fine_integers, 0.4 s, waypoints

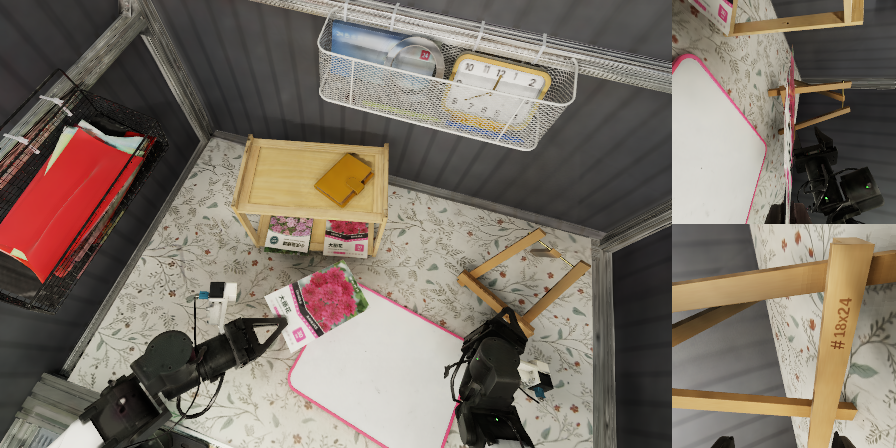R 433 -288 113, 85 -31 -43, -38 21 -90, 45. L 280 121 200, 70 -64 -32, 17 -28 94, 3. Camera 232 -1 807, 40 13 -91, 30 -95 0
43272,-28823,11283,-12173,18625,-11169,4547,28047,12107,19977,18134,6957,6256,252

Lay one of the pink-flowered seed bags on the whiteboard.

43272,-28824,11282,-12195,18608,-11162,4580,25902,7386,15183,20330,1964,881,0
